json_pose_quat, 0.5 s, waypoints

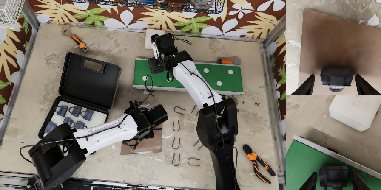R 539 -40 62, 45 22 -86, 44 -90 0, 57. L 234 22 24, 8 4 -100, 25 -97 -2, 67. Camera 62 -3 875, 37 2 -93, 8 -100 1
{"right": {"position": [0.539, -0.040, 0.062], "rotation": [0.057, -0.941, -0.217, -0.255], "gripper": 0.057}, "left": {"position": [0.234, 0.022, 0.024], "rotation": [0.016, -0.991, -0.125, -0.043], "gripper": 0.067}}

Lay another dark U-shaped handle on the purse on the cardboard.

{"right": {"position": [0.532, -0.043, 0.087], "rotation": [0.056, -0.944, -0.213, -0.247], "gripper": 0.068}, "left": {"position": [0.247, 0.068, 0.066], "rotation": [0.017, -0.967, -0.249, -0.045], "gripper": 0.060}}
